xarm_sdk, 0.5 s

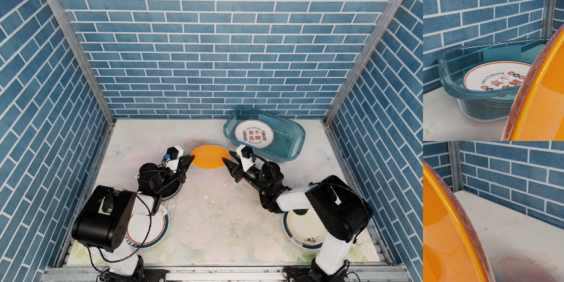R 386 -17 175, 69 72 0, 72 -69 0, 37. L 382 127 177, 69 -72 0, -72 -69 1, 4. Camera -121 60 890, 63 -1 -77, -1 -100 1
right.set_servo_cartesian([385.9, -17.0, 175.0, -165.3, -89.7, 31.4])
right.set_gripper_position(339)
left.set_servo_cartesian([382.0, 127.0, 176.6, 99.2, -89.7, 34.8])
left.set_gripper_position(38)

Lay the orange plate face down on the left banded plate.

right.set_servo_cartesian([385.9, -17.0, 174.3, -165.6, -89.5, 31.6])
right.set_gripper_position(0)
left.set_servo_cartesian([382.0, 127.0, 176.8, 91.6, -89.7, 42.3])
left.set_gripper_position(0)
